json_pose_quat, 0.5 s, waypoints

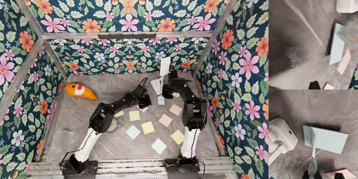R 458 -243 88, 24 24 -94, -97 7 -23, 8. L 415 -149 40, 18 -67 -72, 17 -70 69, 0. Camera -111 -15 988, 57 -1 -82, -2 -100 0
{"right": {"position": [0.458, -0.243, 0.088], "rotation": [0.173, -0.681, 0.711, 0.006], "gripper": 0.008}, "left": {"position": [0.415, -0.149, 0.040], "rotation": [0.371, 0.921, 0.111, 0.052], "gripper": 0.000}}

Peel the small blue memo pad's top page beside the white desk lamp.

{"right": {"position": [0.461, -0.245, 0.085], "rotation": [0.169, -0.680, 0.713, 0.010], "gripper": 0.000}, "left": {"position": [0.415, -0.150, 0.040], "rotation": [0.371, 0.921, 0.111, 0.051]}}
